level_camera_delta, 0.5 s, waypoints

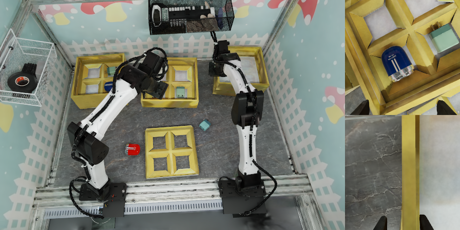R 230 885 707, 2 89 45, 100 0 -4, 29. L -74 733 504, 14 88 46, 88 10 -46, 66. Camera 979, 0 89 45, 100 0 0

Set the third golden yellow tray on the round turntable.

R503509497498500500499 L506508486504558501499
